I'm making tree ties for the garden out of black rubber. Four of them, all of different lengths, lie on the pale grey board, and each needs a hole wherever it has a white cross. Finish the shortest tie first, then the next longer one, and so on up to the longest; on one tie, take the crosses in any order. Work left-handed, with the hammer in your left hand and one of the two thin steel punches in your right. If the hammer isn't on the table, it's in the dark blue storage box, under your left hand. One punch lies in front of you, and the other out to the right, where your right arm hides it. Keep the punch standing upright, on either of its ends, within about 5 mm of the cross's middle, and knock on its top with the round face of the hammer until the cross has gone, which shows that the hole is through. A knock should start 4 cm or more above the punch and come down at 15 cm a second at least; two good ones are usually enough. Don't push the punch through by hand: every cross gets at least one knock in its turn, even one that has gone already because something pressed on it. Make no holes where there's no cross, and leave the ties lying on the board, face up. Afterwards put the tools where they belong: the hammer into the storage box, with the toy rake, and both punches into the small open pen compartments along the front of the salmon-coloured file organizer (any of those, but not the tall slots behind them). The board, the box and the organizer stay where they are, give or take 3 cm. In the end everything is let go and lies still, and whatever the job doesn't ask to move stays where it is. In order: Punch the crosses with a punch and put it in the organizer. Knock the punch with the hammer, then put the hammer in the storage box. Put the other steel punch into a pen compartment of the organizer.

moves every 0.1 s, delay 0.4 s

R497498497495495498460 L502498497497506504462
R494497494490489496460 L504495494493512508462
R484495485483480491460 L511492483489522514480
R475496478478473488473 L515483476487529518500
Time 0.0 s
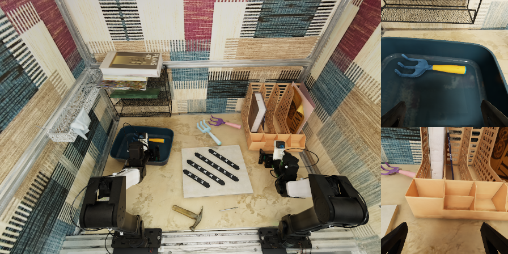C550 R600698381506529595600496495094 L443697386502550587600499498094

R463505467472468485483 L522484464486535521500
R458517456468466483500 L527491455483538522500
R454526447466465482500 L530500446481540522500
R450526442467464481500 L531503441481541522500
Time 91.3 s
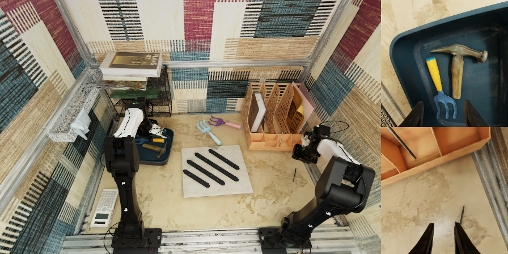C550 R632705367504597525590507457027 L446693400513597518467521408050

R501492488494502500500
R501491492496501500500
R502491493496501499500
R502491493497501500500
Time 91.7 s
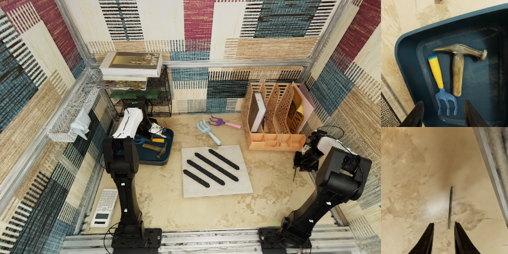C550 R633713359500600504587502451027 L446691400513597519467523408050

R501493494
R500496494
R499497496
R500497499
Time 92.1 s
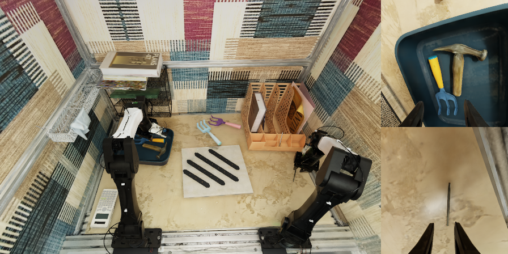C550 R633712358500600502587501450027 L446691400513597519467523408050

R501497501
R501498502
R501498502
R500499501
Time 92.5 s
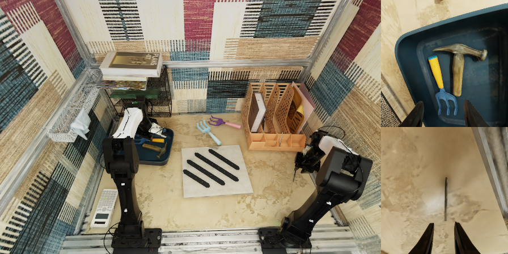C550 R633711356499600499587500450027 L446691400513597519467523408050

R500499501
R500499502
R500499501
hold
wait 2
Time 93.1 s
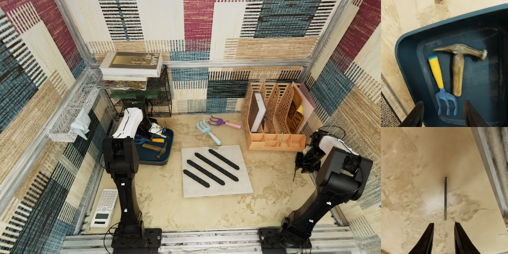C550 R633711356500600500586500450027 L446691400513597519467523408050

hold
hold
hold
R501511501499499500500
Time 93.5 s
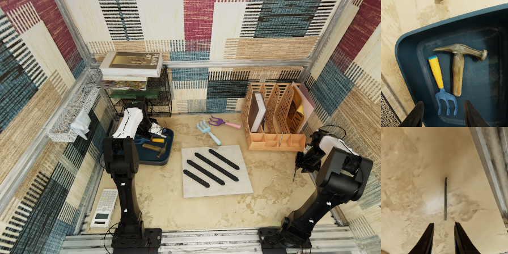C550 R633711357500600501586500450027 L446691400513597519467523408050

R502521502
R502528502499498500500
R501535499498498501500
R500536498497498501500
R500533498497498501500
R501528498497498501500
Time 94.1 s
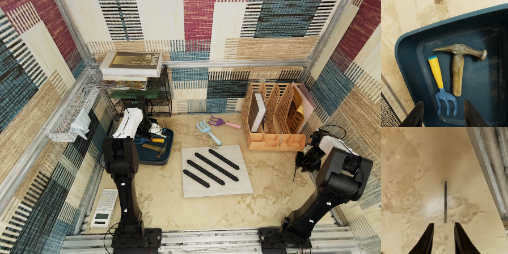C550 R634712358501600503586500450027 L446691400513597519467523408050

R500525498498498501500
R499521497497498501473
R499517495497498501473
R498514495496498502490
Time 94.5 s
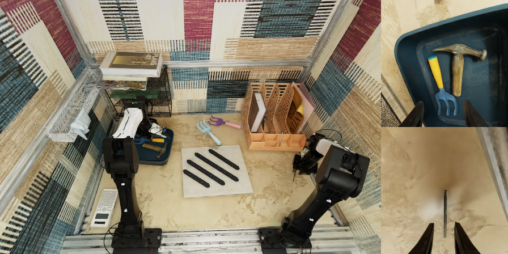C550 R634719358501600502587500450027 L446691400513597519467523408050

R498513494496498502500
R497513493496498502500
R497513493496498502500
R498495494496498502500
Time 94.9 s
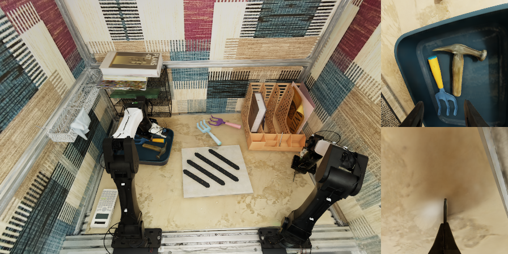C550 R635721359502600504587500450000 L446691400513597519467523408050

R498478494496499502500
R501466510513496496500
R505456528532493490500
R506444549547489485500
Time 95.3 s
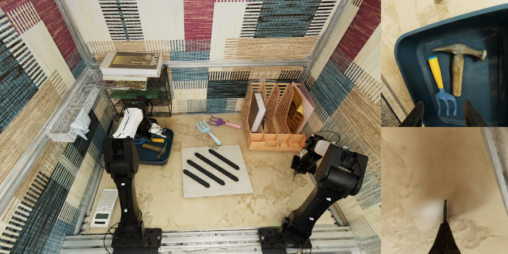C550 R635722359501600503587500451000 L446691400513597519467523408050

R509435567555487482500
R507433579556484482500
R502433579555483483500
R496434576552481483500
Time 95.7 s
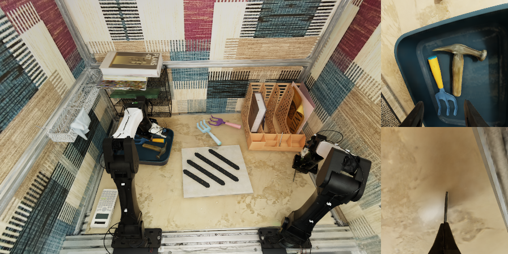C550 R635712362508596525590504456000 L446691400513597519467523408050

R491432574550480483500
R487439568545480484500
R485448562540480485500
R485471549529483490500
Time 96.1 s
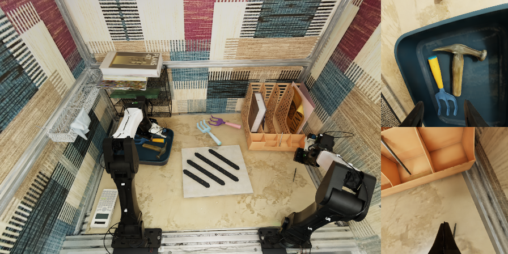C550 R637703378515578561595507468000 L446691400513597519467523408050

R485487537520486493500
R488486524514490496500
R490481516511493496500
R492478512510495497500
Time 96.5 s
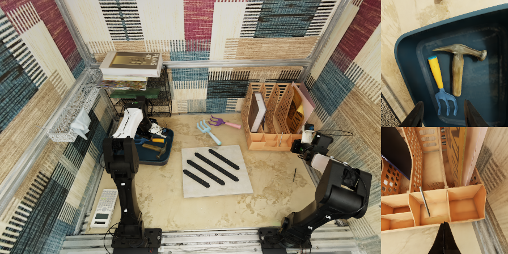C550 R635695394510552585599503486000 L446691400513597519467523408050

R492480510508496497500
R492482509507496498500
R492484508507496498500
R494485506506496499500
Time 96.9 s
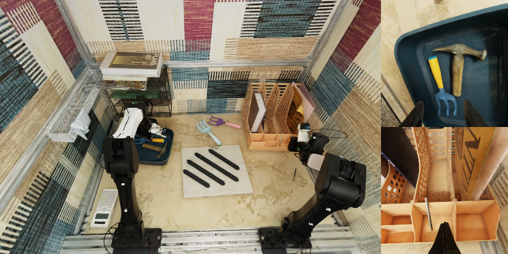C550 R634696398507547588600502491000 L446691400513597519467523408050

R497488504504498499500
R498492502
R500494501
R500494501
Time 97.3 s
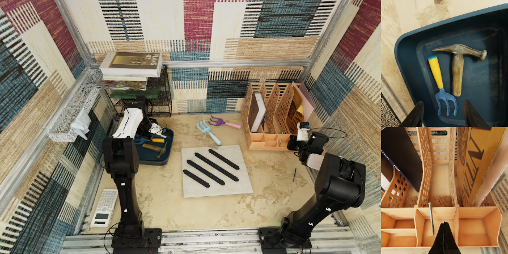C550 R632693400505543590600501494000 L446691400513597519467523408050

R501495501
R501495501
R501496500
R501497500
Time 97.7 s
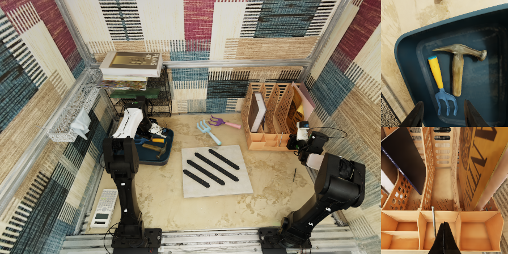C550 R631693400504542591600501495000 L446691400513597519467523408050

hold
hold
hold
hold
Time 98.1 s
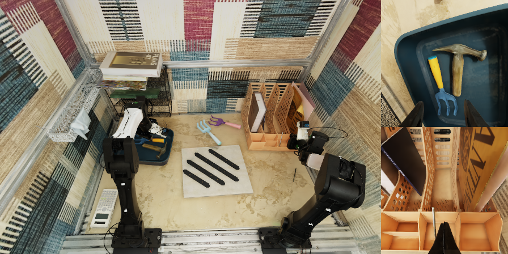C550 R631692400504541591600501495000 L446691400513597519467523408050

R501499497494503502528
R502498494489506505528
R503500483480510508519
R504507472472514511500
R504520458464516514500
R504533448459518516500
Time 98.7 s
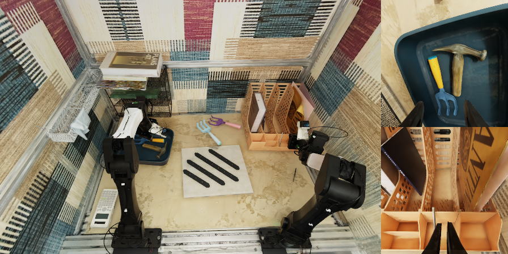C550 R632691400505544590600501494027 L446691400513597519467523408050

R502543438456518516500
R503546432454518516500
R503547428454517515500
R505547426453517514500
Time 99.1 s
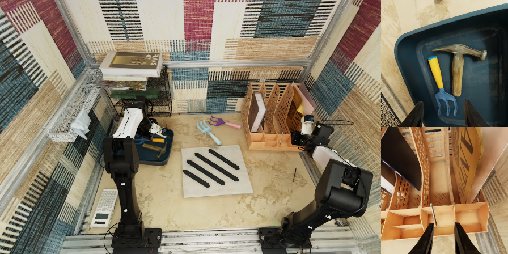C550 R633688393510566574598507480028 L446691400513597519467523408050

R504553424452516513500
R502554424452515513500
R500549434459512511500
R500543446466509509500
